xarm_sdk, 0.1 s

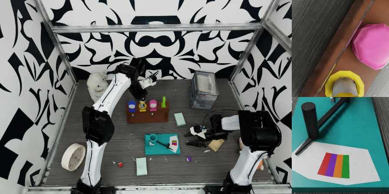R 259 -163 40, -2 91 -42, 100 2 0, 45. L 437 82 193, 18 -28 -94, -84 -54 0, 32. Camera -124 68 889, 63 -1 -78, -1 -100 0
right.set_servo_cartesian([258.6, -163.2, 39.8, 179.9, -65.4, 91.1])
right.set_gripper_position(421)
left.set_servo_cartesian([436.8, 82.0, 192.9, 179.9, -19.7, -57.2])
left.set_gripper_position(305)

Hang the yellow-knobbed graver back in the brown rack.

right.set_servo_cartesian([258.6, -163.1, 39.9, 180.0, -65.4, 91.0])
right.set_gripper_position(433)
left.set_servo_cartesian([440.3, 80.9, 177.8, 180.3, -19.6, -57.3])
left.set_gripper_position(0)
